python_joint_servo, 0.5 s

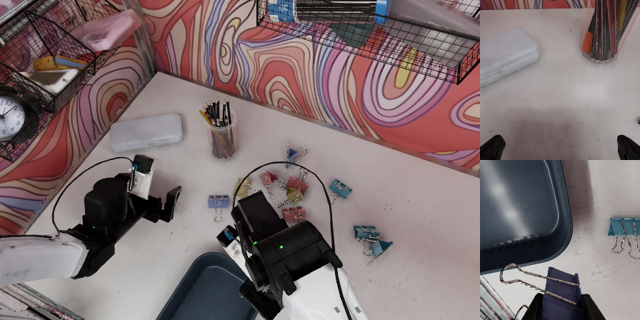R joints 50 111 98 -76 0 -21, 241 -21 138, 1 1 -100, 94 -34 1, 30. L joints -1 89 19 41 -2 1, 366 304 67, 87 2 -49, 1 -100 -2, 93. Camera 135 -10 722, 48 21 -85, 40 -92 0
right.servo_j([0.874, 1.945, 1.708, -1.320, 0.000, -0.362])
right.gripper.move(0.030)
left.servo_j([-0.012, 1.553, 0.330, 0.712, -0.039, 0.023])
left.gripper.move(0.093)

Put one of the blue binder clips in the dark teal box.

right.servo_j([0.953, 2.064, 1.820, -1.344, -0.012, -0.251])
right.gripper.move(0.019)
